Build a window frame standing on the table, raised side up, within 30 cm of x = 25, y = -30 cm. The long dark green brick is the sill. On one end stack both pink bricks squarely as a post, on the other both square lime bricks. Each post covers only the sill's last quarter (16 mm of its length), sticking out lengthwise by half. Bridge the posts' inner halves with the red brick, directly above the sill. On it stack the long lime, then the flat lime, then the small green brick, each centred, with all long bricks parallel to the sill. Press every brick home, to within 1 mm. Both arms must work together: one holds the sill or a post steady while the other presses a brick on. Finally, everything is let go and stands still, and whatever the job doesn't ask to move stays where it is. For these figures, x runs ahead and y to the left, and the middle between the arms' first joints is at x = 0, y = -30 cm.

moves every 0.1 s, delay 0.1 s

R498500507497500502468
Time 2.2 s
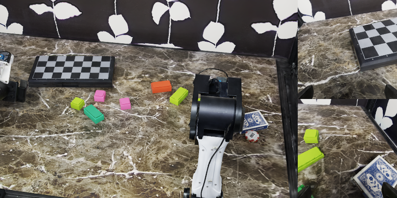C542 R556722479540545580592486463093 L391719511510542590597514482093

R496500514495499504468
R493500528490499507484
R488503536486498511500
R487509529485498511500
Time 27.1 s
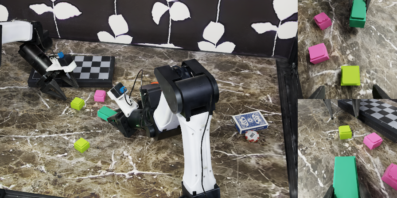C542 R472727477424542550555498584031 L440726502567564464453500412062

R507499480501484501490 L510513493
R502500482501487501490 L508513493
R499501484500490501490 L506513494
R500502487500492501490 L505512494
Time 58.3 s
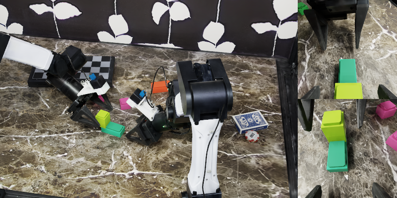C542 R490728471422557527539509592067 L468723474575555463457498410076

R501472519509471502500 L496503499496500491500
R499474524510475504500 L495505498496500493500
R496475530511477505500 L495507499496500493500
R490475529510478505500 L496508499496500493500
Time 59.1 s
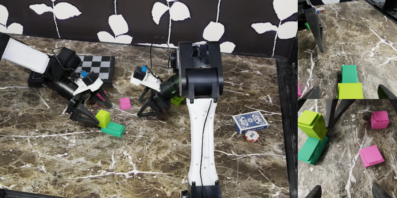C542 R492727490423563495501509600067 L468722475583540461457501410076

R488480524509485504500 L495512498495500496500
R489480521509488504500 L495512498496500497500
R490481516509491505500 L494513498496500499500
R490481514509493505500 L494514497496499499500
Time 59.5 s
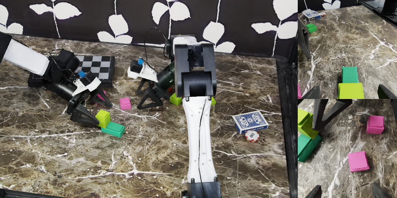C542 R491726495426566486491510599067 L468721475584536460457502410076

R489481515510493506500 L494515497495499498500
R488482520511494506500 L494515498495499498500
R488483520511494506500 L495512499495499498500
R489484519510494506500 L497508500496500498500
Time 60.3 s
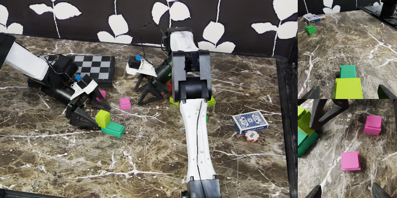C542 R491726499428567480483512598067 L467724474587529459457501410076

R489483513511498508500 L498506500497500498500
R489483514511498508500 L498504499
R489483515512498508500 L498504499
R489484514510499507500 L498504499
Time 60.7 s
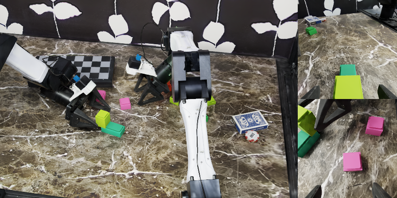C542 R491725499428567481482509598067 L467724475587526459457501410076

R490488510508500507500 L498505499
R493490508506500505500 L498504499
R496492506504500504500 L499503499
R498493502 L499502499
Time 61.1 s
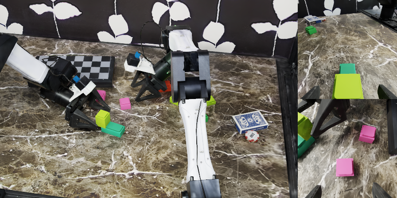C542 R488723501425564484481503598067 L466725475587526459457500410076

R500494502
R501496501
R501497500
R501498500
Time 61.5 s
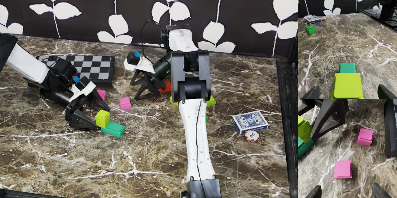C542 R488723502424563484481501598067 L466725474587526459457500410076

R501498500
R501498500
R501498500
R501498500
R501498500
R501498500
R501498500
R501499499
R501499498
hold
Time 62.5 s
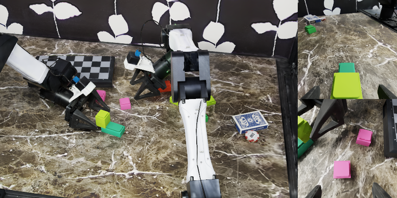C542 R488722502424563485481501598067 L466725474587526458457499410076

R493508495 L500500500500500500460
R486515492499501499500 L500500500500500500460
R482520492 L500500500500500500460
R480520497 L500500500500500500464
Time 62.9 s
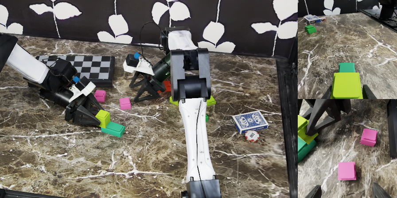C542 R486725498424563483481504598067 L466725474587526458457499410031

R486515503504502500500 L500500500500500500470
R490513505504502500500 L500500500500500500470
R492511506503502500500 L500500500500500500470
R492510506503501500500
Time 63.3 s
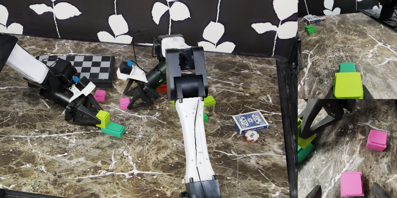C542 R482729498425564484482503598067 L466725474587526458457499410031

R491511503
R491512501
R493513500 L500501500
R494514500 L500502500499500501490
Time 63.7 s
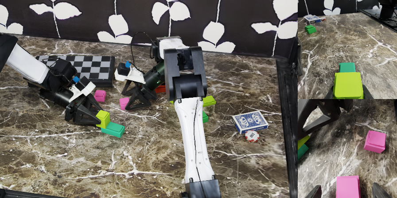C542 R480730498425564485482501598067 L466725474587526458457499410031

R495512501
R496509502
R496508501
R497508500
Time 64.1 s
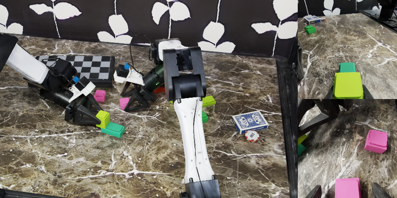C542 R480731499424564486482501598067 L466725474587526458457499410031

R497508500
R497508500
R497507500
R498506499
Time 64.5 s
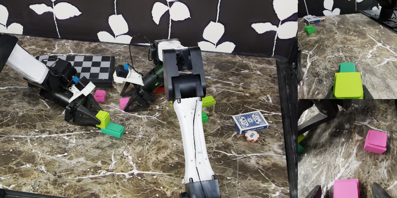C542 R479732499424564486482500598067 L466725474587525458457499410031

R500506499
R500505499
R501504500
R501504499
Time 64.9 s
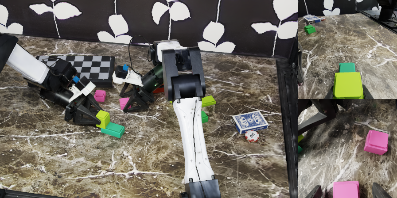C542 R479732499424564486482500598067 L466725474587525458457498410031

R501504499
R501504499
R501504499
R501503499
R501503499
R501503499
R501503499
R500503499
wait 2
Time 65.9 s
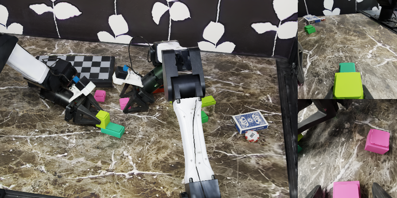C542 R479733499425564486482501598067 L466725474587525458457498410031

hold
hold
R500500500500500500460
R500500500500500500460
R500500500500500500460
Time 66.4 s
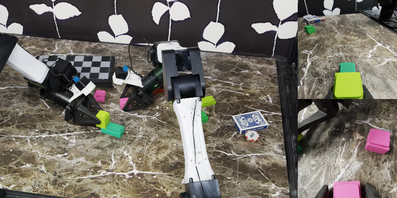C542 R479733499425564486482501598031 L466725474587526458457498410031

R500500500500500500469
R500500500500500500469
R500500501500500500470
R500500500
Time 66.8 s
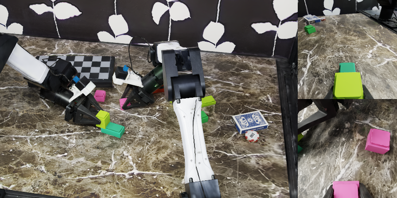C542 R479733498425564486482501598031 L466725474587526458457498410031

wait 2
R500494500
R500489500
R500474501500504500490
R500458501500507500490
R501445497502514501490
R501434494504519501490
R503443484507522502490
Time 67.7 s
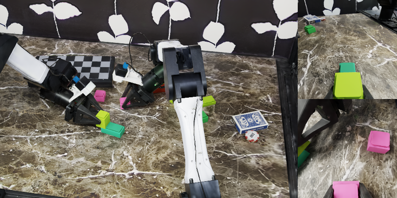C542 R480726494424564489492508599031 L466725474587526458457498410031

R503459482509523502490
R503477485508520501490
R502486489509519500490
R501487488511519501490
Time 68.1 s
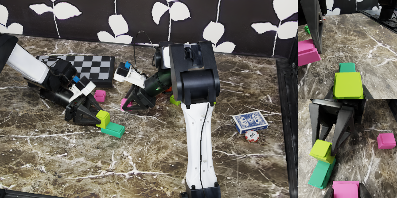C542 R482720482424564504512508599031 L466725474587526458457499410031

R502486483511518501490
R501483486512518501490
R500482493513518501490
R500485494512517501490
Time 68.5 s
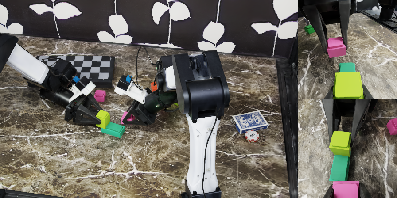C542 R483723469426566516528508596031 L466725474587526458457499410031

R499484502511513501490
R495487511511510502490
R491490516510507502490
R490494513509506501490
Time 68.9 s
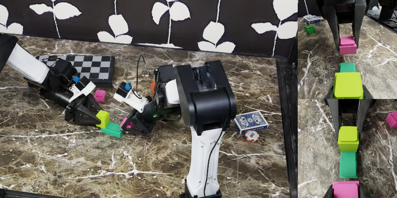C542 R482724466429566525537505593031 L466725474587526458457499410031

R492493512509505501490
R494494513508504501490
R495495514507503501490
R494496514507502501490
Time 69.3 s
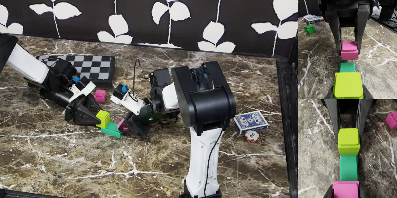C542 R480725467429565528539504592031 L466725474587526458457499410031

R493497513507502501490
R494494512507501501490
R496493511507501501490
R497494510507501501490
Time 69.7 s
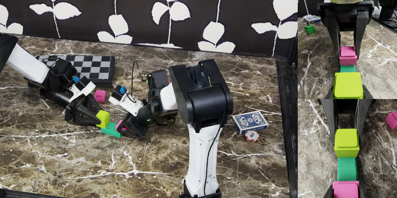C542 R479727468430565528540504592031 L466725474587526458457499410031

R497493509507501501490
R498492508506501501490
R498491508506501501490
R498491508506501501490
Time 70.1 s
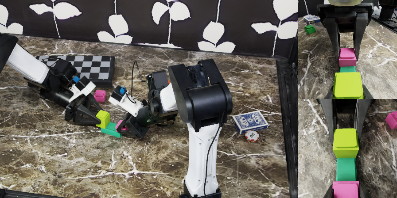C542 R479727468430565528540503592031 L466725474587526458457499410031

R498491508506501501490
R498492507505501501490
R498493505504501501490
R499494503
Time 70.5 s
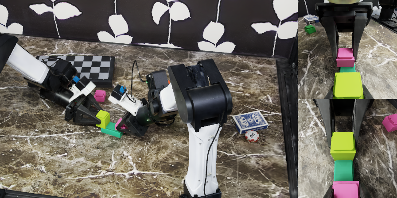C542 R478726470429564531541500591031 L466725474587526458457499410031

R500495502
R500495501
R500496501
R500497501
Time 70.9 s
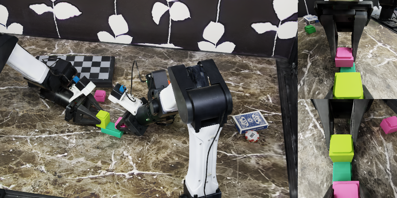C542 R478725470429563532541499591031 L466725474587526458457499410031

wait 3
R500501497
R501502495499499499490
R501504495
R500506496498499499490
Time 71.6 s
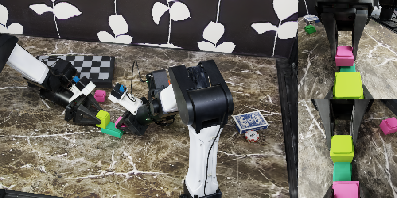C542 R478725470429563533541499591031 L466725474587526458457499410031

R501508495497500499490
R501510494496500498490
R501510494496500498490
R501509495497499499490
R501508495497499499490
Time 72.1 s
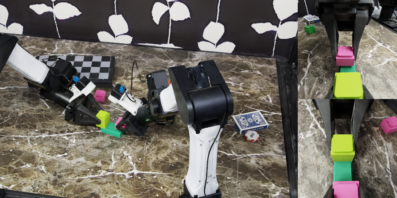C542 R478726469430563532541499591031 L466725474587526458457499410031

R501508495497500499490
R501508495497499499490
R501508496497499499490
R501507497
R500506497
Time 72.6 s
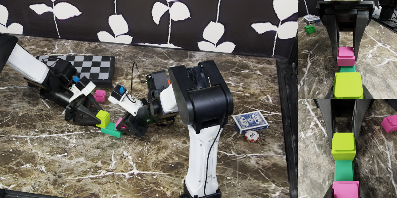C542 R479726469430564532541500591031 L466725474587526458457499410031

R500505498
R500502499
hold
hold
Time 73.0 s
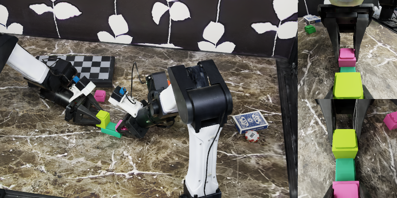C542 R479727468430565531541501591031 L466725474587526458457499410031

R499501500
R498501500
R497501500
R497501500
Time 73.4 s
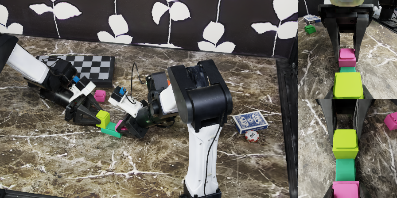C542 R478727468430564530540501592031 L466725474587526458457499410031

R498500500
hold
hold
hold
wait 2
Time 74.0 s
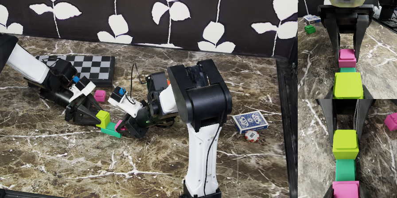C542 R478727468430564530540500592031 L466725474587526458457499410031

hold
hold
hold
R500500500
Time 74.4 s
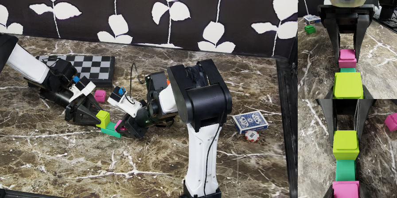C542 R478727468430565530540501592031 L466725474587526458457499410031

R501500501
R502500501
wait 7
R502505498498501499490
R503509496497501499490
R504512494496501498490
R505515492494501497490
R505516491494501497490
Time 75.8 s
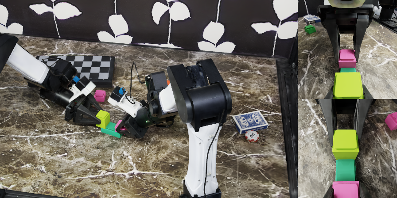C542 R478728468430565530540502592031 L466725474587526458457499410031

R506514491495501497490
R506514492495502497490
R506514492495501497490
R505514491495501497490
R505514491495501497490
R503507496498501498490
R501500501501500500490
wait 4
R500501499500500500514
R500501499500500500514
R500501499500500500512
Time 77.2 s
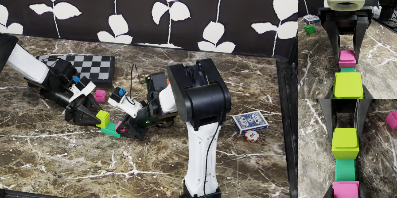C542 R478729468430566528540503592043 L466725474587526458457499410031

R500497501
R499494504503500501500
R499494504503500501500
R502490502503500501522
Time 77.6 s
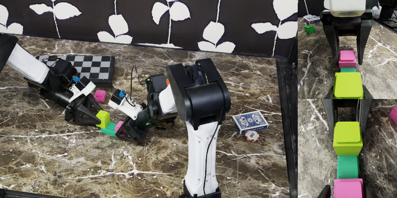C542 R479730467430566528540504592043 L466725474587526458457499410031

R506487500503500501522
R512475497503500501511
R517464494503499501500
R513449493502496502500
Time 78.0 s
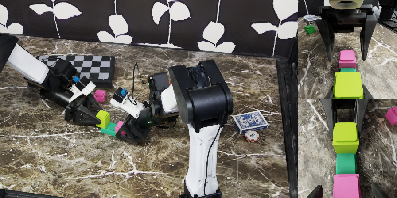C542 R482725467431566530542502591064 L466725474587526458457499410031

R507439493501493503500
R497441503501491505500
R493449508500490505500
R487475516498490505500
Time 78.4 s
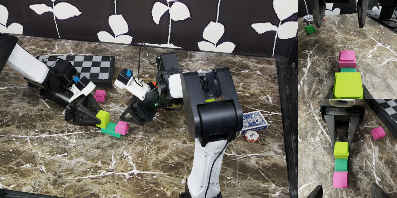C542 R483707470428562530537497593064 L466725474587526458457499410031

R484495524496491504500
R483509528496492504500
R482510531498492504500
R481503534501492505500
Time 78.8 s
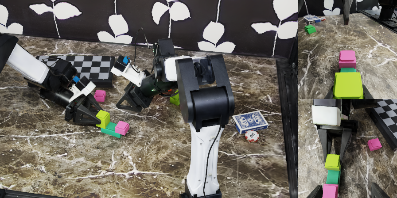C542 R479709480425562523531502595064 L466725474587526458457499410031

R480501538502492505500
R484498525502494505500
R483501524501494505500
R481502526501493505500
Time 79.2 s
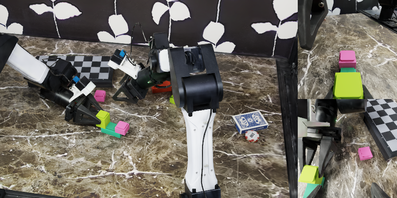C542 R476712490422560520527502596064 L466725474587526458457499410031

R478503535502492505500
R482504524500493504500
R485506515499494504500
R486506512499494504500
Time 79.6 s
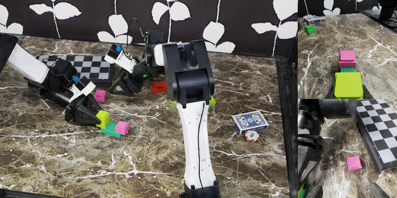C542 R472715501420557518523501597064 L466725474587526458457499410031

R485507514500494504500
R486508512500494504500
R488507508499495503500
R490503504499495503500
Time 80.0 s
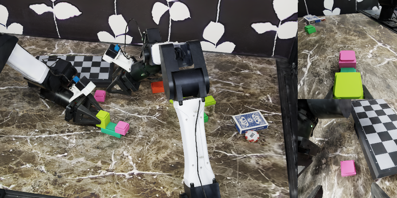C542 R470718506419556516520501598064 L466725474587526458457499410031

R491502502499496503500
R492504500499496503500
R493506500499496503500
R493507500499496503500
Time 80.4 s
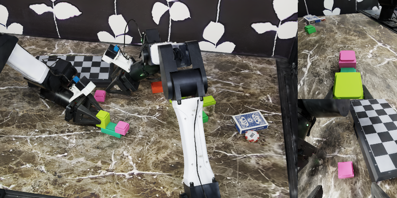C542 R469720507418556514518501598064 L466725474587526458457499410031

R493507501500496503500
R493503500500496503500
R493500501500497503500
R493497501501497503500
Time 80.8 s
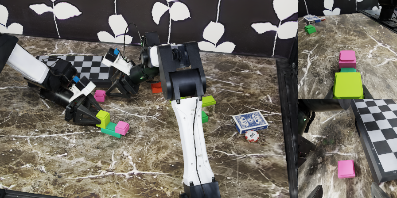C542 R469723507418556513517502599064 L466725474587526458457499410031

R494497500500497503500
R494497500500497503500
R494497500500498503500
R495499498500498502500
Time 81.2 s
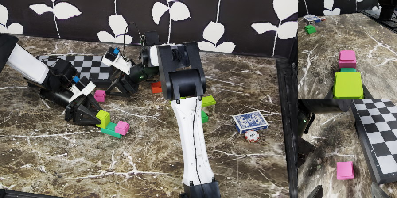C542 R468722508417554513516501599064 L466725474587526458457499410031

R496500498
R498501499
hold
hold
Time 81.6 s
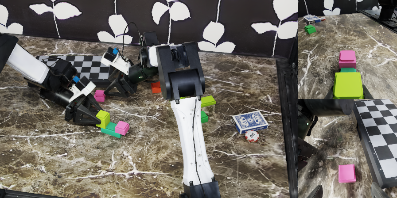C542 R467722507416553511514502599064 L466725474587526458457499410031

hold
hold
R496503501500500500491
R492508502500500500491
R488512502500500500495
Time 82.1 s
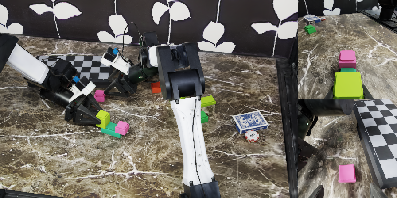C542 R466722507416553511514501599056 L466725474587526458457499410031

R486515502
R486514503500500500500
R488513505
R492508506
